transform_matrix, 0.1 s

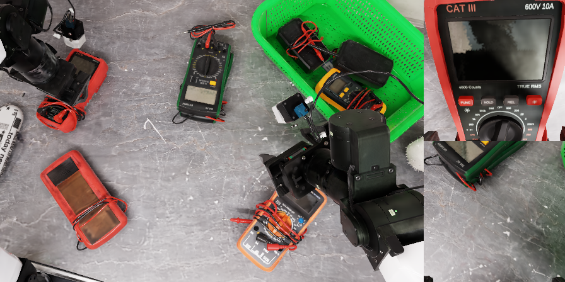R 347 -77 154, 44 48 -76, 73 -68 -1, 79. L 385 374 65, 7 -1 -100, -19 -98 0, 87. Camera 153 3 750, 28 7 -96, 25 -97 0
right matrix: 0.519 0.732 0.442 0.347 0.552 -0.681 0.481 -0.077 0.653 -0.006 -0.757 0.154; gripper: 0.079
left matrix: 0.979 -0.192 0.072 0.385 -0.192 -0.981 -0.013 0.374 0.074 -0.001 -0.997 0.065; gripper: 0.087

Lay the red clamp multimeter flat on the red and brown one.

right matrix: 0.518 0.731 0.444 0.347 0.551 -0.682 0.480 -0.077 0.654 -0.005 -0.757 0.154; gripper: 0.078
left matrix: 0.978 -0.192 0.075 0.387 -0.192 -0.981 -0.012 0.374 0.076 -0.002 -0.997 0.047; gripper: 0.088
